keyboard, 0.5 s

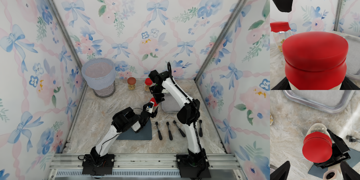R 159 735 515, -4 100 7, 34 8 -94, 90. L 156 840 508, 53 7 85, 85 0 -53, 74. Camera 901, 0 78 63, 100 -1 0

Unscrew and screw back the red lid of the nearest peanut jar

R> d4 f22 w1 k3 e2 l2 x1 L> x41
